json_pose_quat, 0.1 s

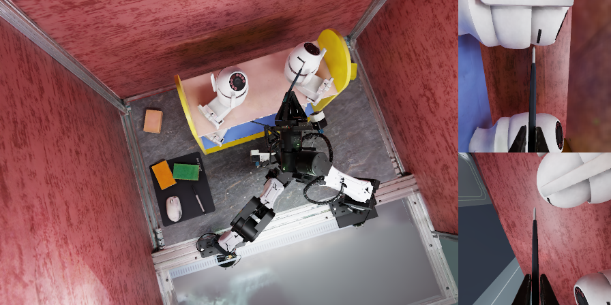R 388 -15 600, 94 -23 25, 32 34 -89, 7. L 388 2 259, 97 22 14, -13 -4 99, 6. Camera 186 209 1328, 14 -4 -99, -29 -96 0
{"right": {"position": [0.388, -0.015, 0.600], "rotation": [0.606, -0.269, 0.550, -0.509], "gripper": 0.007}, "left": {"position": [0.388, 0.002, 0.259], "rotation": [0.465, 0.413, 0.512, 0.593], "gripper": 0.006}}

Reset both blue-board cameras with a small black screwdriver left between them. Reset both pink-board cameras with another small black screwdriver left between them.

{"right": {"position": [0.390, -0.006, 0.597], "rotation": [0.609, -0.282, 0.543, -0.505], "gripper": 0.000}, "left": {"position": [0.384, 0.003, 0.264], "rotation": [0.472, 0.420, 0.502, 0.591], "gripper": 0.000}}
